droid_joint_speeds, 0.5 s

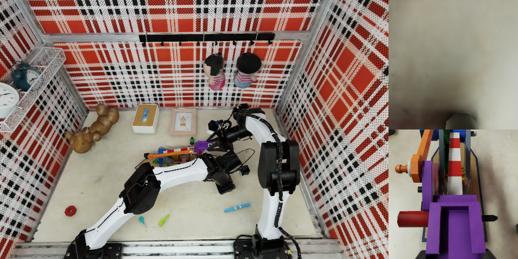R joints 6 113 93 -67 -56 -87, 372 -132 171, -4 82 -56, 100 5 0, 40. L joints -62 143 120 -45 4 12, 256 -211 26, 11 -37 -92, -97 -26 -1, 42. Camera -133 -64 879, 64 0 -77, -1 -100 -1

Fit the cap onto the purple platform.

[0.00, 0.00, 0.00, 0.00, 0.00, 0.00, 1.00, 0.00, 0.01, 0.02, -0.02, -0.01, 0.01, 0.55]
